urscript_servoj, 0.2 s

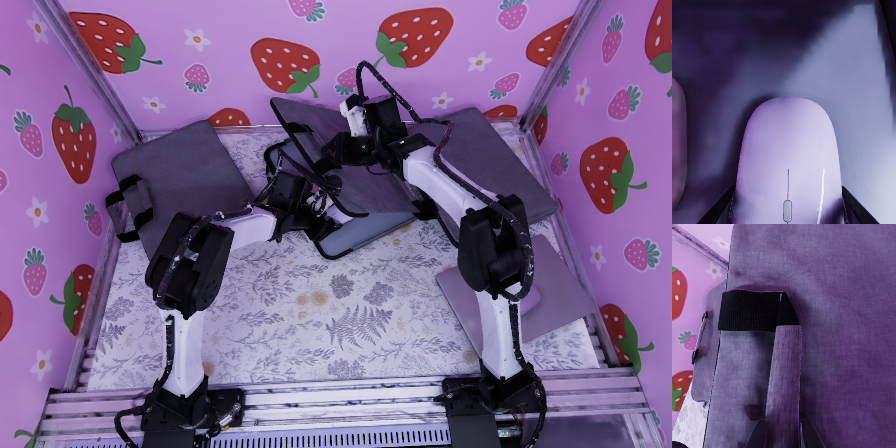R joints 24 124 106 -20 -28 27, 513 5 187, 45 71 -55, 35 -70 -62, 20. L joints -27 123 74 0 25 24, 429 8 30, 34 -64 -69, -88 -48 2, 58. Camera -89 5 910, 49 -1 -87, -4 -100 -2
servoj([0.4234, 2.1572, 1.8471, -0.3487, -0.4804, 0.4795]) # right
rq_move(202) # right
servoj([-0.4736, 2.1445, 1.2889, -0.0032, 0.4301, 0.4271]) # left
rq_move(97) # left

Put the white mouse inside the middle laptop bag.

rq_move(255) # right
servoj([-0.5075, 2.2254, 1.3776, 0.0115, 0.3770, 0.3797]) # left
rq_move(111) # left
